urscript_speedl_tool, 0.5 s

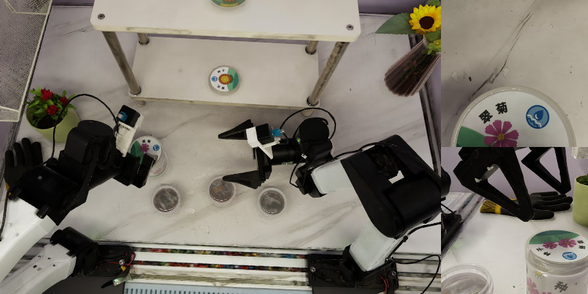R 13 718 258, -100 0 -10, -10 2 100, 91. L -186 721 274, 32 76 57, 88 0 -48, 91. Camera 868, 0 93 36, 100 0 0

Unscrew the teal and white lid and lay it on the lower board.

speedl(in_tool([0.001, 0.000, 0.000, 0.00, 0.00, 0.00]), a=5) # right
rq_move(0) # right
speedl(in_tool([-0.097, 0.001, 0.078, -0.01, -0.27, 0.01]), a=5) # left
rq_move(0) # left
